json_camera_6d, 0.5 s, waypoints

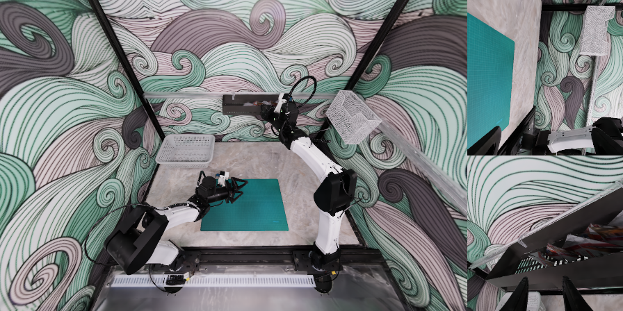R 159 -242 738, -32 -70 64, 77 20 61, 35. L 45 157 693, 92 -13 37, 18 -70 -69, 90. Camera 800, 0 -65 -76
{"right": {"position": [0.159, -0.242, 0.738], "rotation": [0.557, -0.686, -0.469, 0.765, 0.203, 0.611], "gripper": 0.035}, "left": {"position": [0.045, 0.157, 0.693], "rotation": [-0.348, -0.704, 0.619, 0.178, -0.698, -0.694], "gripper": 0.090}}

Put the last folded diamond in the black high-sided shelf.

{"right": {"position": [0.179, -0.220, 0.676], "rotation": [0.569, -0.649, -0.505, 0.756, 0.171, 0.632], "gripper": 0.091}, "left": {"position": [0.045, 0.157, 0.692], "rotation": [-0.346, -0.704, 0.620, 0.178, -0.698, -0.694], "gripper": 0.091}}
